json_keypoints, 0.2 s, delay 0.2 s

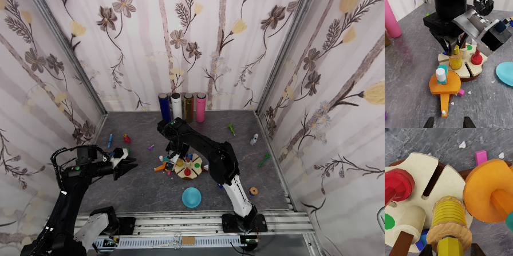R 292 1 124, 0 -1 -100, 36 93 -1, 34. L 214 196 211, 40 -83 -39, -91 -40 -7, 25. Camera -141 -59 877, 64 -1 -77, -2 -100 0
{"right": {"points": [291.4, 2.4, 244.2, 282.1, -23.9, 124.5, 301.2, 26.1, 124.0]}, "left": {"points": [166.1, 295.6, 257.5, 193.2, 186.6, 209.5, 234.2, 204.7, 212.6]}}

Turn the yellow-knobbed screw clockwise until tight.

{"right": {"points": [291.1, 2.1, 244.2, 287.5, -8.8, 124.3, 294.6, 9.9, 124.0]}, "left": {"points": [166.0, 295.5, 257.6, 193.0, 186.4, 209.6, 234.5, 204.9, 212.6]}}
